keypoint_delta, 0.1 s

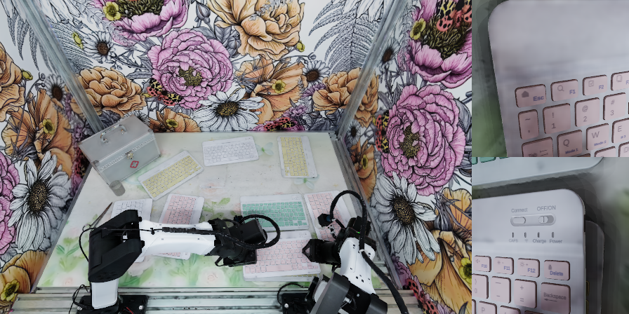R 245 842 304, -36 87 33, 93 38 1, 40. L 36 842 283, 32 94 10, 95 -32 1, 41. Camera 877, 0 76 65, 100 0 0

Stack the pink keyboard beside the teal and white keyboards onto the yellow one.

R503501497511506499504500498 L501503511496498515505497515
